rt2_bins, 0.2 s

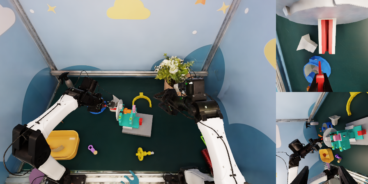R 282 -161 347, 48 70 -52, -26 -46 -85, 54. L 370 142 174, 36 -31 -88, -89 15 -42, 9. Camera -117 -63 898, 63 0 -77, 0 -100 0

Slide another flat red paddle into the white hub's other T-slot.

0 128 127 123 133 130 130 140 121 130 134 128 125 128 255
